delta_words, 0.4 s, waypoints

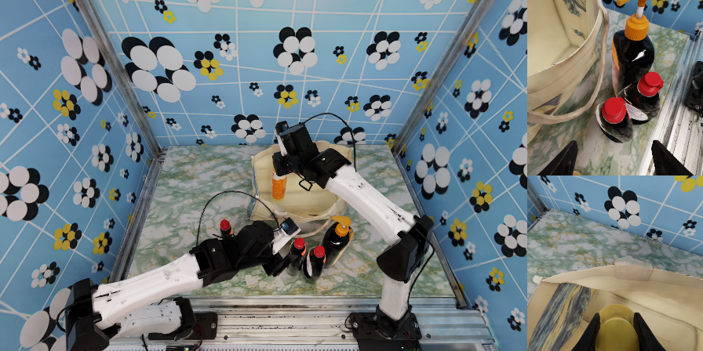R 55 602 542, -30 64 71, 92 1 38, 29. L 63 678 276, 69 61 39, 50 -2 -86, 68. Camera 898, 0 79 62, 100 0 0

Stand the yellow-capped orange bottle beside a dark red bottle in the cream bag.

R right 6 down 30 away 3 tipnear 1 cw 3 tipright 1 close 29 L left 4 down 7 near 1 tipaway 2 tipright 1 close 1
